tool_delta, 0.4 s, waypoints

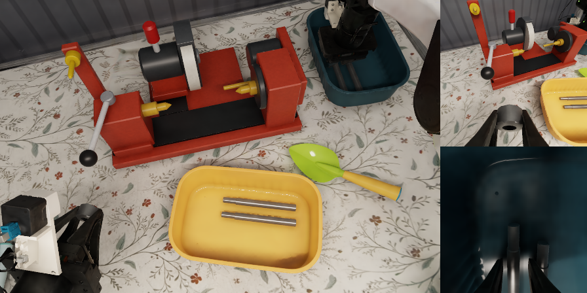R 210 607 532, -2 98 19, 99 0 11, 31. L -215 439 135, 15 37 92, 99 0 -16, 28. Camera 625, -7 88 47, 100 8 0

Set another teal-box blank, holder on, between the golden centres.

R500500499500501500469 L500500500500500500487
